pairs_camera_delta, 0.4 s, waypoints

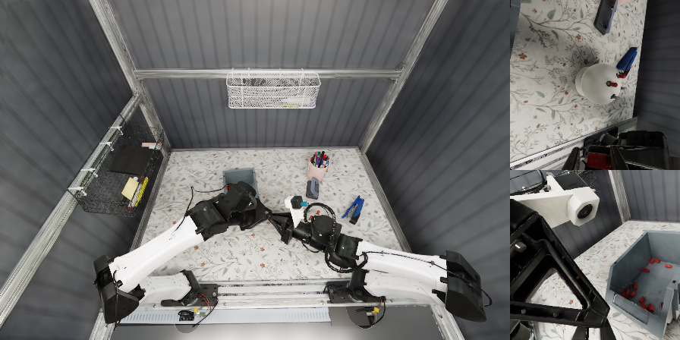R 56 160 703, -84 -31 43, 53 -36 77, 9. L 37 150 702, 65 15 75, 68 -55 -48, 27. Camera 887, -1 -64 -77

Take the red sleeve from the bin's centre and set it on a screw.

R: position x=+7 y=+3 z=-1 rotation rx=-0.1 ry=+0.6 rz=-0.4 grip=-5 | L: position x=-17 y=-15 z=+2 rotation rx=+0.7 ry=-1.6 rz=+0.7 grip=-1
